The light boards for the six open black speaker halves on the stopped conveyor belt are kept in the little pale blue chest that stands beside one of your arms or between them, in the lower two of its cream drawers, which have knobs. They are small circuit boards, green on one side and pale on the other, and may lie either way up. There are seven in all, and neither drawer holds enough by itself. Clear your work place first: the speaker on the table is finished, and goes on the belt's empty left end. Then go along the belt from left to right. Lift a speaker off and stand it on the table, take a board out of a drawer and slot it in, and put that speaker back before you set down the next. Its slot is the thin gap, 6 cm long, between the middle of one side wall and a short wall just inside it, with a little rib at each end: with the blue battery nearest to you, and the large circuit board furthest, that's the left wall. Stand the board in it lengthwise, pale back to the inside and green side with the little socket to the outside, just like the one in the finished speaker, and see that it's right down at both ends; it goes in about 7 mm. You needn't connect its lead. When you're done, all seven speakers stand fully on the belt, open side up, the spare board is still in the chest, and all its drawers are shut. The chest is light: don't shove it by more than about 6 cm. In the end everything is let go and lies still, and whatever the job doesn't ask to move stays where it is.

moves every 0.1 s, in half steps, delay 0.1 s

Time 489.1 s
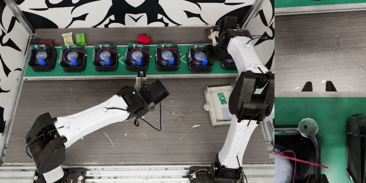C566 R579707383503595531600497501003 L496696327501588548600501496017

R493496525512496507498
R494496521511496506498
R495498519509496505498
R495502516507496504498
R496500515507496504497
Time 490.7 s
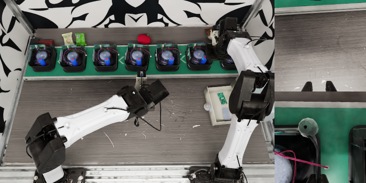C566 R579709386499593536600499503003 L496696327501588548600501496017

R499496502
R499496502
R499496502
R499494502
R499496502
R499496502
R499496502
R499496502
R499496502
R499496502
R499496502
R499496502
R499496502
R500500500
R502502501
R500504500500500500515
R499502502500500500515
R500502500500500500511
R504504495
R506492492
R506478492497502495500
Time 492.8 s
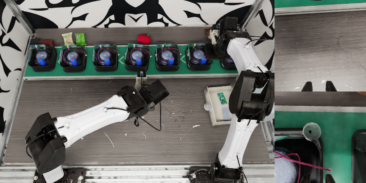C566 R578708387497592538600502504017 L496696327501588548600501496017

R506454492497502495500
R506436489495502496500
R519436487495504496500
R526442480493504496500
R553462476493502496505
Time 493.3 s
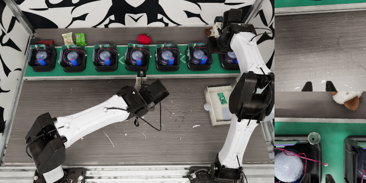C566 R578698389497591541600501504017 L496696327501588548600501496017

R576472477495502496505
R580486478497502497500
R583492480500500497500
R578490487503496497500
R579488492507494498500
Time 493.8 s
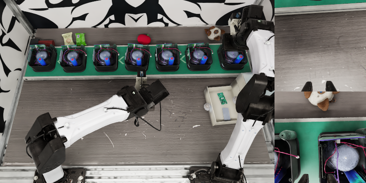C566 R593693388499591542600501500021 L496696327501588548600501496017

R582490495507494498500
R577496498507496498500
R564502501504494498500
R547512502
R536522501497494500500
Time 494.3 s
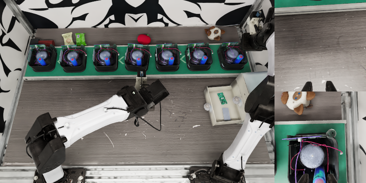C566 R609689387500588548600500500021 L496696327501588548600501496017

R525526495494496501500
R523526491493496502500
R520522491494498501500
R519522492
R518524491493498502500
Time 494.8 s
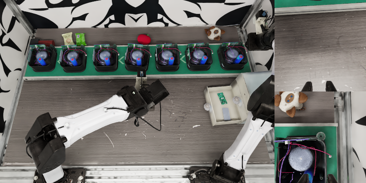C566 R615689388500587550600499501021 L496696327501588548600501496017

R518524494495498503500
R519524492495498503500
R513526490493498502500
R506524492493498502500
R501522493493498502500
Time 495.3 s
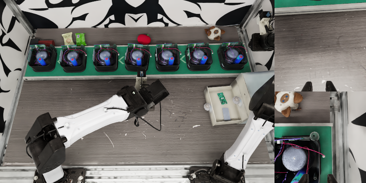C566 R618689388500586550600500501021 L496696327501588548600501496017

R499522494493498502500
R499522494493500502500
R501524493493500502500
R499522492493500502500
R501516493
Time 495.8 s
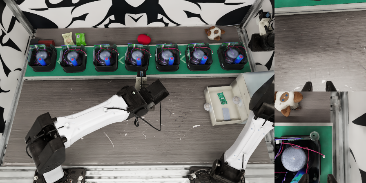C566 R618690388499587550600500502021 L496696327501588548600501496017

R499510494
R501508496
R500504497
hold
hold
